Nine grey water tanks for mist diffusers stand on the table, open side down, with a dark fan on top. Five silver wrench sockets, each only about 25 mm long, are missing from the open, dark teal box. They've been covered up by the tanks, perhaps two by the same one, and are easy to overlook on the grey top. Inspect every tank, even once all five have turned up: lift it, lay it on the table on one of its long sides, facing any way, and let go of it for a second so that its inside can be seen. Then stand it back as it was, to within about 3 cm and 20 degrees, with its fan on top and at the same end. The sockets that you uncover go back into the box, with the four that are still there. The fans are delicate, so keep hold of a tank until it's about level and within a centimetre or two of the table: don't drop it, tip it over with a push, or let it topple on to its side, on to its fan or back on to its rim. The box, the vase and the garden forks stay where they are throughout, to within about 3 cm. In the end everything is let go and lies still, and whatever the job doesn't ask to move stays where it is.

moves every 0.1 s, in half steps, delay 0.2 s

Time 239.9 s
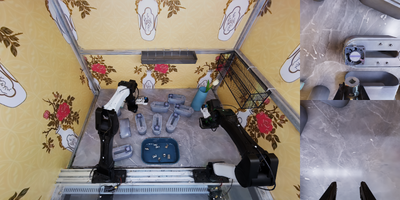C550 R585686352500595530600499504034 L475688375514599496520493402019

L598470372513534493490
L600492377515516490490
L603508383515500488490
L598536392515482486490
L599552406515470484490
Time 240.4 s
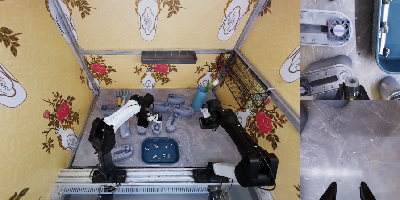C550 R585686352500595530600499504034 L495689344513599494495495400019

L593568410513468485490
L594572412512470483490
L581562429512480481490
L571554443510490483490
L552542473509496485490
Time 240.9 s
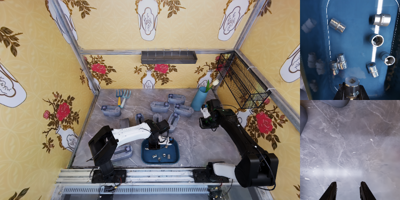C550 R585686352500595530600499504034 L510709317512599496502496400019

L532540497507496489490
L515528509505496493490
L509516509504498496490
L511502511504498496490
L511494509506500495490
